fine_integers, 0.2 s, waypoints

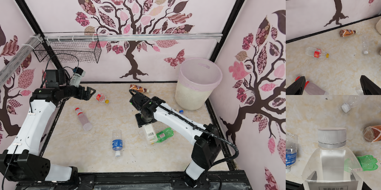R 271 -73 182, 27 9 -96, 32 -95 1, 54. L 397 242 321, 69 -34 -64, -40 -92 5, 89. Camera -115 -58 887, 63 -1 -77, -2 -100 -1
27050,-7301,18215,-30290,-4994,-4353,5387,39698,24168,32085,26136,-5164,12087,8884

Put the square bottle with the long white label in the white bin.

31062,-11001,24781,-29592,-4046,-7227,4032,39700,24178,32063,26144,-5159,12080,8920
